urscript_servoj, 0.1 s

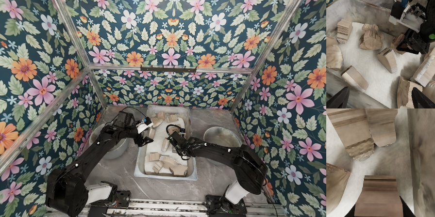R joints 50 95 60 -33 21 52, 280 -64 87, 49 3 -87, -7 -99 -7, 41. L joints -14 72 57 -36 38 34, 285 126 217, 32 -71 -63, -90 -43 2, 85. Camera -118 34 865, 69 2 -72, 4 -100 1
servoj([0.8786, 1.6539, 1.0520, -0.5762, 0.3751, 0.8995]) # right
rq_move(142) # right
servoj([-0.2411, 1.2537, 1.0000, -0.6241, 0.6556, 0.6002]) # left
rq_move(21) # left

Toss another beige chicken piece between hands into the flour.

servoj([0.8782, 1.6458, 1.0550, -0.5799, 0.3713, 0.9007]) # right
rq_move(154) # right
rq_move(18) # left
